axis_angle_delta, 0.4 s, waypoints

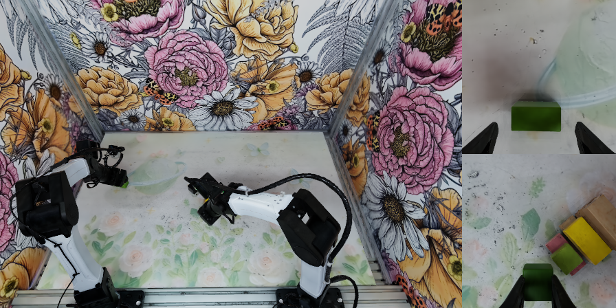R 275 15 71, 28 32 -90, 75 -66 0, 28. L 437 397 57, 44 -7 -90, -20 -98 -2, 82. Camera -139 -58 884, 65 -1 -76, -1 -100 0

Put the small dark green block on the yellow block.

right position: 3.7 -0.6 1.8; rotation: 0.05 -0.01 -1.00 23.7; gripper: 0.0
left position: 0.0 0.0 0.0; rotation: -0.59 -0.73 -0.36 0.1; gripper: 8.3
